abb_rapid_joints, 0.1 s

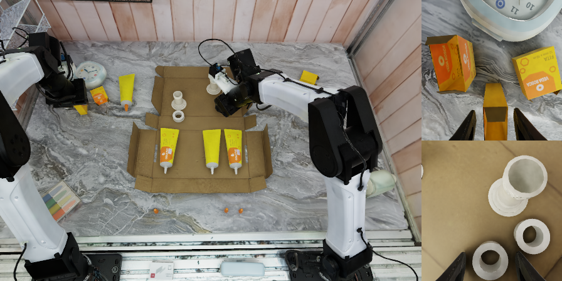R joints 24 129 93 -25 -8 -16, 479 -64 20, 37 32 -87, 66 -75 1, 56. L joints 10 123 95 -48 0 0, 462 389 44, 24 4 -97, 18 -98 0, 43. Camera -5 8 702, 45 -3 -89, -2 -100 3
T_ROB_R: MoveAbsJ [24.2,128.8,93.3,-25.4,-8.1,-15.9], vmax, fine, tool0;
T_ROB_R: g_MoveTo 56.0;
T_ROB_L: MoveAbsJ [10.4,122.9,95.3,-47.8,0.5,0.3], vmax, fine, tool0;
T_ROB_L: g_MoveTo 43.5;

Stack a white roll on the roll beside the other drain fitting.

T_ROB_R: g_MoveTo 53.5;
T_ROB_L: g_MoveTo 44.0;
